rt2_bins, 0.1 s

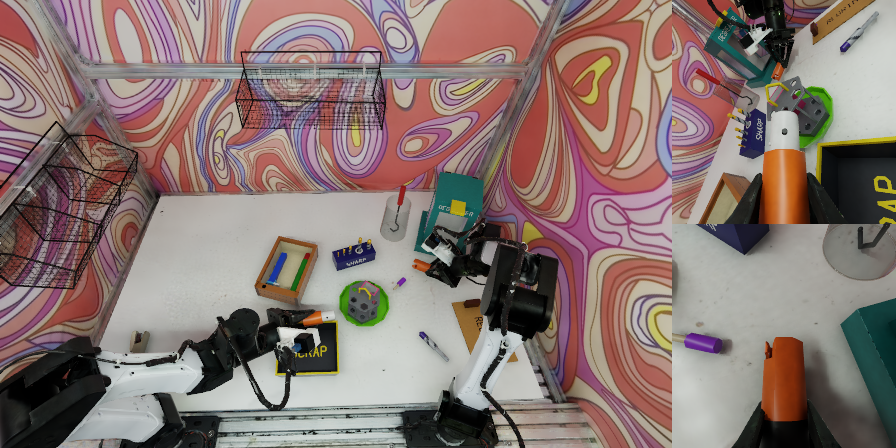R 397 -344 30, 37 54 -75, 81 -59 -2, 28. L 207 0 130, 50 -81 -31, -70 -17 -70, 28. Camera -124 -49 874, 64 -2 -77, -3 -100 0

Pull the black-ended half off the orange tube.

0 128 128 125 128 128 128 254 128 128 128 128 128 128 255
